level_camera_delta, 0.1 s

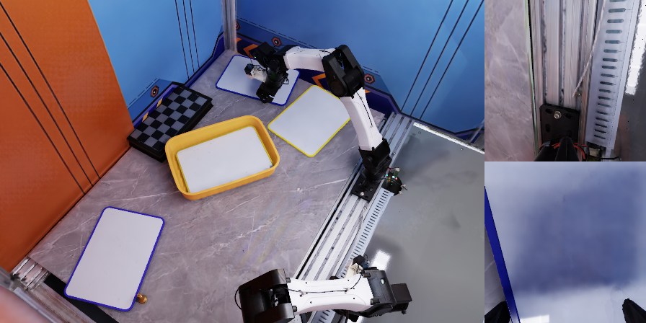R 90 1153 1113, -11 95 30, 50 -20 84, 86. L 210 1071 304, -25 91 33, 80 38 -46, 0. Camera 1175, -1 83 56, 100 1 0

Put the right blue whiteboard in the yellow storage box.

R508517515498498495501 L500500500
